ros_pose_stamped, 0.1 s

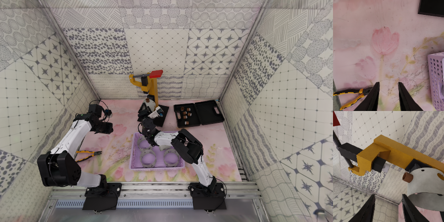R 440 72 256, 98 11 15, 18 -38 -91, 46. L 318 316 154, 32 -6 -95, -14 -99 1, 32. Camera -118 -60 895, 63 -1 -78, 0 -100 1
right_pose: {position: {x: 0.4400, y: 0.0717, z: 0.2559}, orientation: {x: -0.562, y: 0.328, z: -0.611, w: 0.452}}
right_gripper: {position: 0.0458}
left_pose: {position: {x: 0.3182, y: 0.3156, z: 0.1543}, orientation: {x: 0.984, y: -0.070, z: 0.162, w: 0.018}}
left_gripper: {position: 0.0325}

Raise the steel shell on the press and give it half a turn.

right_pose: {position: {x: 0.4398, y: 0.0755, z: 0.2262}, orientation: {x: -0.523, y: 0.444, z: -0.587, w: 0.430}}
left_pose: {position: {x: 0.3181, y: 0.3155, z: 0.1540}, orientation: {x: 0.984, y: -0.070, z: 0.161, w: 0.018}}
left_gripper: {position: 0.0321}
